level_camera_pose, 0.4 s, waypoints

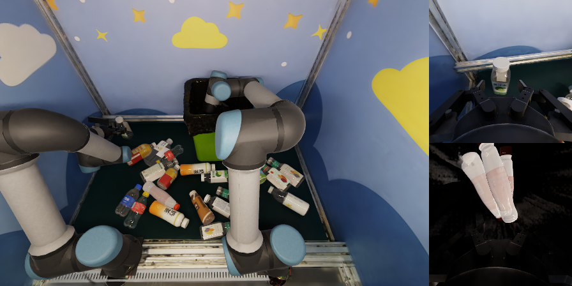R -47 723 686, -25 90 -36, 49 -21 -85, 71. L -546 764 737, 15 58 80, 98 0 -18, 80. Camera 880, 0 77 64, 100 -1 0
R488681422475590464549479415071 L364691434515558580598500482080

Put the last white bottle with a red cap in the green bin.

R488679422475590464549480415072
